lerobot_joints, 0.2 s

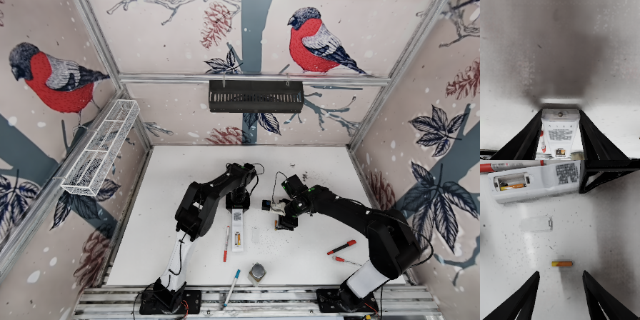R joints 30 96 62 -42 -16 -48, 272 -91 62, 5 37 -93, 99 -16 -1, 60. L joints -32 130 103 -68 4 -33, 339 77 15, -14 2 -99, 1 -100 -2, 49. Camera -99 85 884, 64 -2 -76, -1 -100 2
{"right_j1.pos": 29.9, "right_j2.pos": 96.1, "right_j3.pos": 62.2, "right_j4.pos": -41.5, "right_j5.pos": -16.5, "right_j6.pos": -48.3, "right_grip.pos": 66, "left_j1.pos": -31.6, "left_j2.pos": 129.9, "left_j3.pos": 102.6, "left_j4.pos": -68.3, "left_j5.pos": 4.0, "left_j6.pos": -32.7, "left_grip.pos": 54}

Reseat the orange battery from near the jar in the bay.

{"right_j1.pos": 30.2, "right_j2.pos": 98.1, "right_j3.pos": 60.1, "right_j4.pos": -37.1, "right_j5.pos": -16.2, "right_j6.pos": -48.0, "right_grip.pos": 66, "left_j1.pos": -32.0, "left_j2.pos": 130.4, "left_j3.pos": 102.3, "left_j4.pos": -64.5, "left_j5.pos": 4.1, "left_j6.pos": -32.6, "left_grip.pos": 6}
